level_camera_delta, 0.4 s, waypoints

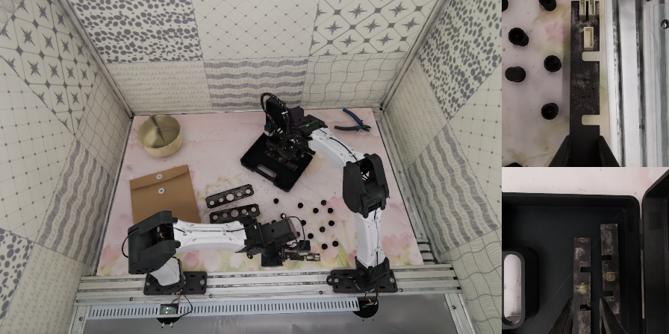R 100 893 604, -31 89 33, 60 -8 80, 24. L 75 914 209, 39 92 -2, -3 -1 -100, 24. Camera 977, -2 86 51, 100 2 0

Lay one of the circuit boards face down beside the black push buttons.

R501500501500501500501 L494510498501501504489
